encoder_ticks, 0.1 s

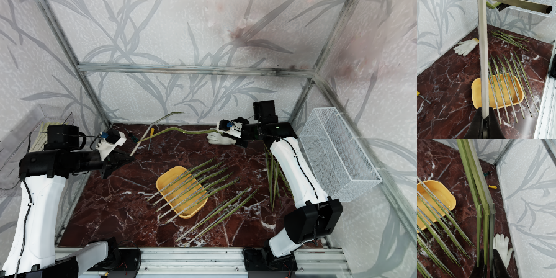R joints 12 92 98 -51 -39 -68, 382 -117 339, 41 73 -55, 86 -12 49, 5. L joints 9 67 84 -75 53 51, 247 209 359, 45 -74 -51, -86 -52 0, 6. Camera -109 -39 895, 64 -2 -77, 0 -100 3
2183,3091,3162,1471,1609,1278,5,2152,2806,3006,1196,2648,2634,6

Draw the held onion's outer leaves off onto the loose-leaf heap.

2099,3099,3233,1417,1750,1313,4,2271,2792,3053,1140,2596,2667,4
